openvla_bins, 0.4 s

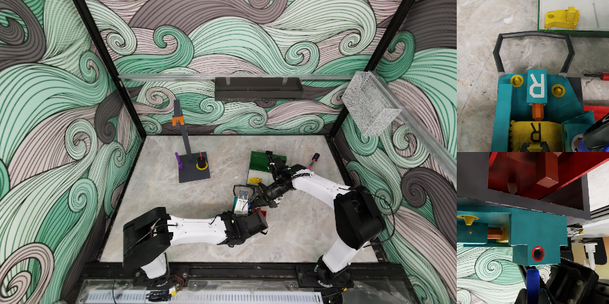R 93 218 805, -76 59 27, 33 72 -61, 9. L 53 245 824, 12 -14 98, 99 13 -10, 10. Camera 879, 0 -64 -77

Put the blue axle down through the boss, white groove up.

128 129 129 128 128 128 0 128 128 128 128 128 128 0
